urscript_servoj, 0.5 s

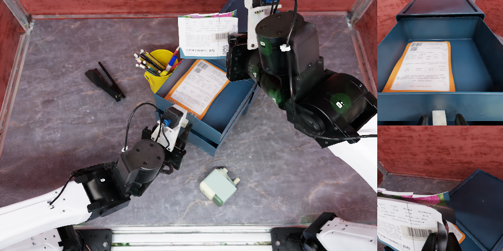R joints 39 78 89 -38 17 19, 344 -88 376, 85 30 -44, 26 -96 -14, 11. L joints -60 69 35 12 -25 -9, 248 17 194, 79 -51 -34, -55 -83 -2, 24. Camera -18 0 822, 39 1 -92, -1 -100 -1
servoj([0.6832, 1.3589, 1.5521, -0.6684, 0.2997, 0.3275]) # right
rq_move(224) # right
servoj([-1.0402, 1.2091, 0.6145, 0.2112, -0.4404, -0.1566]) # left
rq_move(185) # left

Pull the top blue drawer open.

servoj([0.7087, 1.4794, 1.6810, -0.9402, 0.3539, 0.7358]) # right
rq_move(235) # right
servoj([-1.1578, 0.9751, 0.5146, 0.0796, -0.5415, -0.2056]) # left
rq_move(93) # left
